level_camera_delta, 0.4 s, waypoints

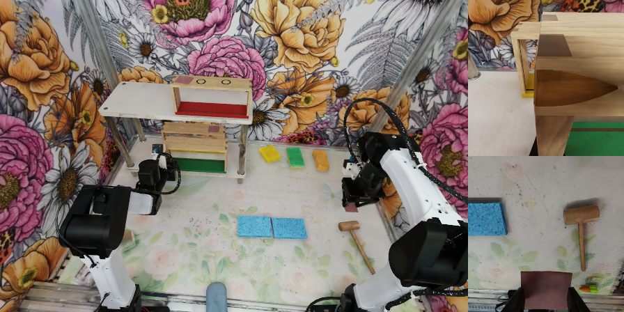R 386 598 385, 1 100 -1, 100 -1 -2, 38. L -237 661 609, 4 22 98, 100 0 -4, 7. Camera 790, 3 72 69, 100 -4 0

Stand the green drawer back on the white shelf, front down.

R500500500500500500489 L534469388510486495493
